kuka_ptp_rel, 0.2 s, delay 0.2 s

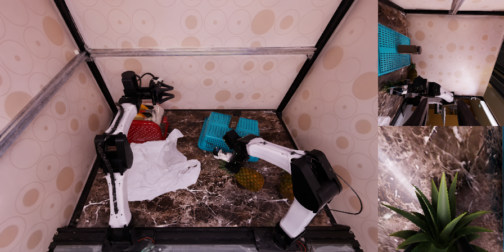R joints 31 104 68 -51 -1 -30, 293 -153 39, 3 4 -100, 83 -56 0, 28. L joints 1 134 126 5 88 -88, 537 144 334, 5 -100 0, 2 0 100, 36. Camera -53 64 796, 64 0 -77, -1 -100 0

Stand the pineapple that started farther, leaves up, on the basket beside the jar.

R: PTP_REL {A1 1.65, A2 -10.37, A3 -1.57, A4 1.89, A5 0.90, A6 5.68}
R: GRIP(0.0)
L: GRIP(36.0)
